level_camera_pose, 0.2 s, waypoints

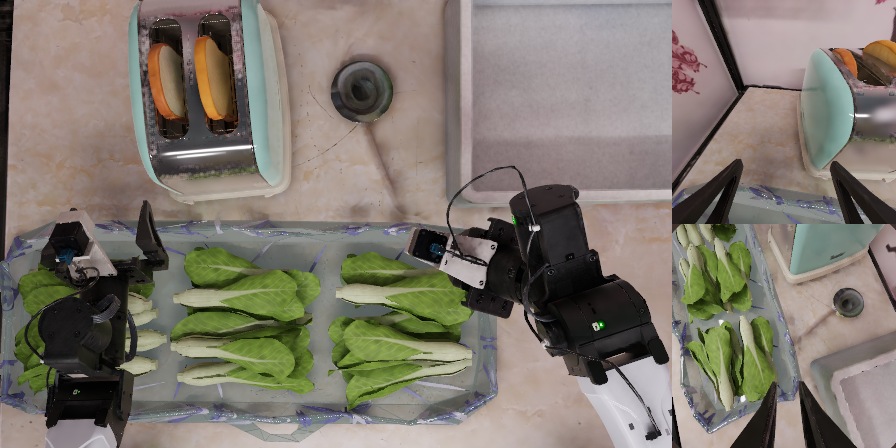R 119 765 -5, -49 85 19, 31 -4 95, 24. L -318 808 44, -9 36 93, 99 -2 10, 94. Camera 953, -3 100 4, 100 3 0
R530691249451585519531496595024 L421702261491536593599498510094

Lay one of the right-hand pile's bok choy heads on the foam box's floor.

R526700244450585515520495598035
